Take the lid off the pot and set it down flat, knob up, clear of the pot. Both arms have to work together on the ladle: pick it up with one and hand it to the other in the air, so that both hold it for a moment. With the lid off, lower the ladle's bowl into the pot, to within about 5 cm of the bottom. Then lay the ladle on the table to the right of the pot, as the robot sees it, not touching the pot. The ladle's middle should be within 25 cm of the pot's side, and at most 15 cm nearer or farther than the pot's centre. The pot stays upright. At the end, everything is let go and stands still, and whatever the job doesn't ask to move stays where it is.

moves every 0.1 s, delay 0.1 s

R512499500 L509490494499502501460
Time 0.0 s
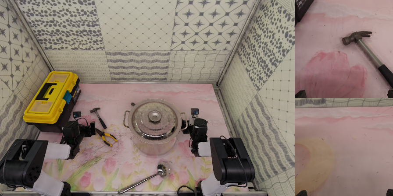C550 R560703381499542591600502501090 L412709377497550586600495506091

R523499499 L517479487498505502460
R531498499 L523470483497507503460
R529494499 L525473478496508504479
R524491499501496499500 L526485474492509506489
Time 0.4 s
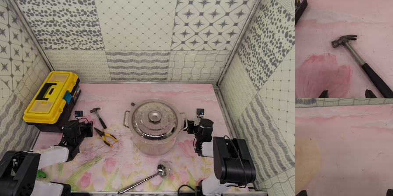C550 R569704381502543590600502497090 L419701373503549587600496499037

R522486501501495499500 L527493471490510507500
R518472503503494499500 L526495469489511508500
R514460504503493499500 L526494469490511509500
R509456502503492500500 L525494470491511509500
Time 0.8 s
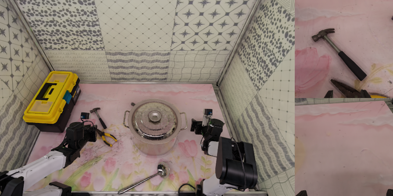C550 R578702380501545589600503497090 L429697364512555583599499486032

R503455499501492501500 L525495470491511509500
R498458495498491502500 L524496470491511509500
R494458493496490502500 L524494470491511509500
R488457491495489502500 L524493469491511509500
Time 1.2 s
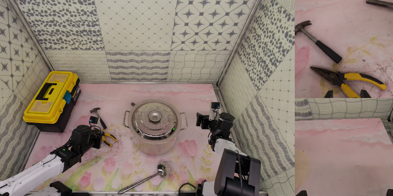C550 R581687380497542591600504502090 L440696354520562576596505471032

R482458489494489501500 L524492468491510508500
R478463487492488502500 L522492469492509508500
R471468485491488501500 L522493468492509507500
R466472484490488500500 L521492469492508507500
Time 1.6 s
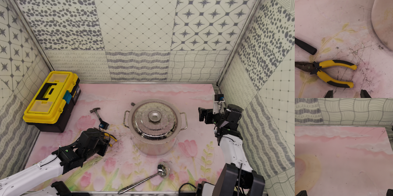C550 R578671379488545588599505511090 L451693343527571565588509453032

R460475483489488499500 L522492469492508507500
R457479482489489498500 L522493470492508508500
R457482482489490496500 L522496469491508508500
R458486482488492495500 L522496469492508508500
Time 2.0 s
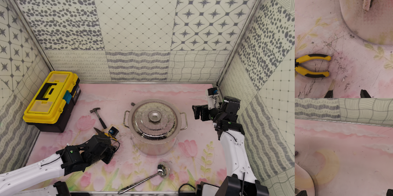C550 R566665376479552582597506522090 L460691333532576556581510442032

R459489482488493493500 L523497470492508507500
R461491483488494493500 L523497471493508507500
R461495483487495492500 L524498472493508507500
R477498487490498495500 L515498482495505505500
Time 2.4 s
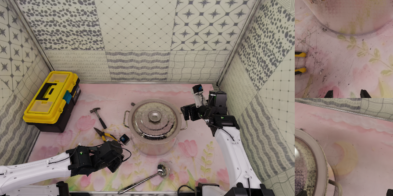C550 R550661372473562573594502533090 L470691323533583546571510431032

R478501489490499495500 L516498483494505505500
R474503488489498495500 L520499481493507505500
R464499488489496494500 L528499477492510506500
R473497490492497496500 L521500481493508504500
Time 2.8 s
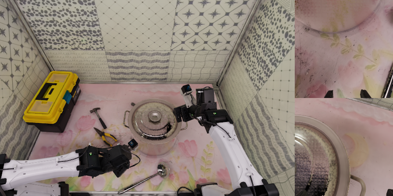C550 R540661368472571565592500539090 L477691317532587539565510425032

R477498490492499496500 L520502483493508504500
R474499489492499495500 L522504483492509505500
R464497489491496495500 L530505480491511506500
R473497491494497497500 L522504483493509505500
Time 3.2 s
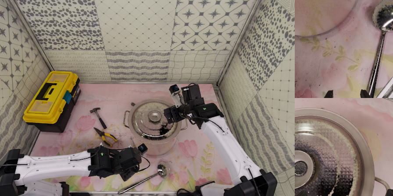C550 R529661365472577557589500545090 L485693312531590530558507419032

R476498491494499497500 L519508485494510505500
R476498490494499497500 L517510487494509505500
R470496492494498497500 L520512488494510505500
R472496492494497497500 L519512489494509505500
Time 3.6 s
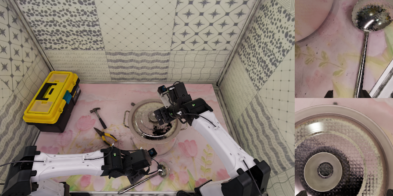C550 R516661362470582549586500552090 L493697308529593521550504414032

R486498495496500498500 L512506491496507503500
R496498496497502498500 L509506493497506502500
R502497497 L507508494497505501500
R501496499 L508510495498504501500
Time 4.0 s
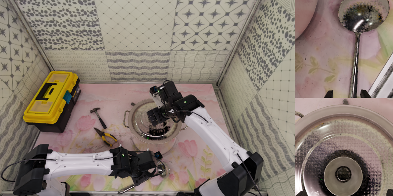C550 R513661361471584546585500553090 L496699307527595517546503411032

R500496500 L508511496498504501500
R499496500 L507510497498503501500
R499497500 L506510497498503501500
R500498500 L505510496498503501500
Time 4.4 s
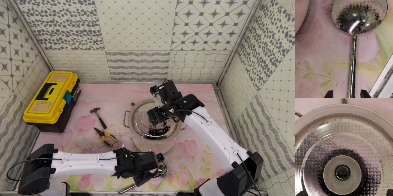C550 R513661361472585546586500552090 L497702306527595515545502410032

L505510496498503501500
L503509497499503501500
L502507497499503502500
L500506497499502502500
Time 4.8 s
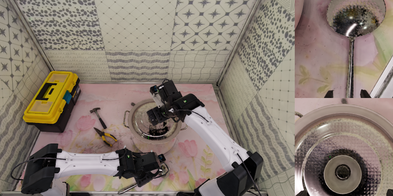C550 R513660361473585546586500551090 L499704306528595515544501410032

L499505497499502502500
L499504497
L499504497
L499504497
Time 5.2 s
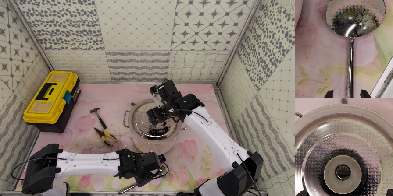C550 R513660361473585546586500551090 L499705306527595514543501410032

L499503498
L499502498
hold
hold
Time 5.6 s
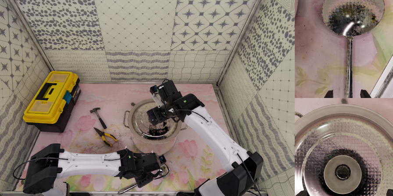C550 R513660361473585546586500551090 L499705305527595513542501409032

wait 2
R496507503 L502510500
R493515506 L506520500
R491521508 L508526500500501500500
R490526508 L509527500
R491524507 L508521500
R492519506 L508515501501501497500
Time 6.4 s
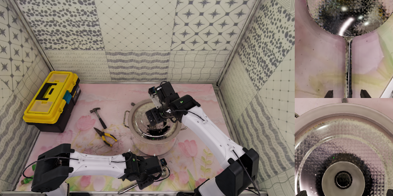C550 R511665363473585545586500551090 L500714305524596512541502409032

R494515505 L506512501501500497500
R495514504 L506510501
R495515503 L504510501
R496516502 L503509501
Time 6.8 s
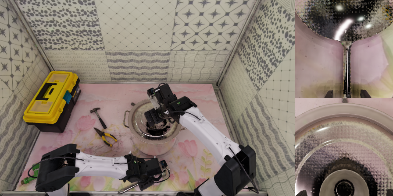C550 R510668365473584546586500551090 L501718305525596513541501409032

R497514501 L502510501
R497511500 L502510501
R498508500 L502507501
R498508499 L501506501
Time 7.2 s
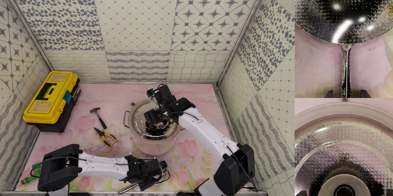C550 R509670366472584546586500551090 L502720305527595513541501409032

R498508498 L499506500
R499508498 L498506500
R499507498 L498506500
R500504499 L498506500
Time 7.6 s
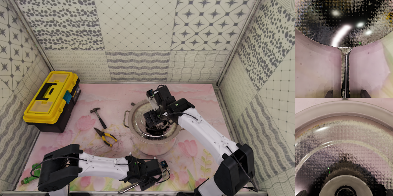C550 R509671365473584546586500551090 L502720305528595513541501409032

R499502500500500500460 L497506500500500501469
R500500500501500500460 L497506500499500501469
R500501500500500500460 L495506499499500502489
R500501500500500500460 L495506498499500502491
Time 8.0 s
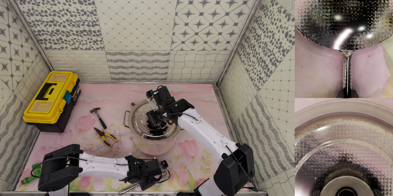C550 R509672365472584546586500551059 L503720305529595514541501409010

R500501500500499500460 L495506498499500502491
R500501500500499500460 L495506498499500502491
L495506498
L495506498
R501495500 L494500497
R500489499 L493493496
R500480499 L492484495
R501472499 L491476494
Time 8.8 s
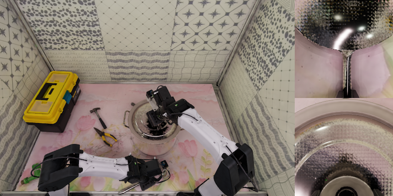C550 R509672365473585546586500551059 L503720305529595514541501409010

R500464500 L491466493
R500456501502500502490 L493456494
R499461502504500503490 L500459498
R499470501504500503490 L506464501500498495491
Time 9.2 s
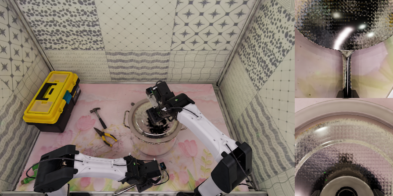C550 R509665365474586544586500551059 L498715302522597512539503408010

R500481500503500502490 L507473502500498495491
R500482501503500502490 L506477502500498495491
R498480503504500503490 L508478502500498494491
R498479504505500503490 L509478503501498494491
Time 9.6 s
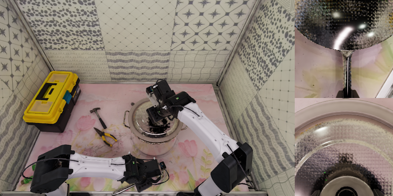C550 R510665364475587542586500551059 L498714302521597512539503408010

R497481504505500503490 L509479503501498494491
R498487503504500502490 L507484503501499495491
R499492501 L503492502
R500495500
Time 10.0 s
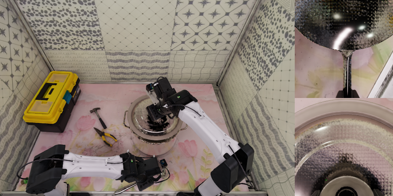C550 R509662365473585545586500551059 L500708303527596513540501408010

R500495500 L499502500
R500495500 L500502500
R500495501
R500495500
R500496500
